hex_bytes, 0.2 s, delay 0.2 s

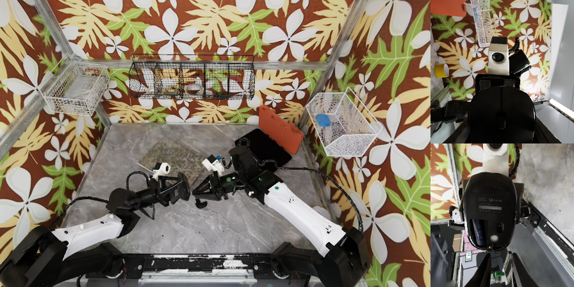R -53 610 287, -94 29 -19, 27 96 12, 23. L -103 607 318, 94 -26 24, -26 -97 -5, 57. Camera 882, 1 78 63, 100 -1 0

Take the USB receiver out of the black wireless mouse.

7EA80483B800800800C17800800800800800800AE1
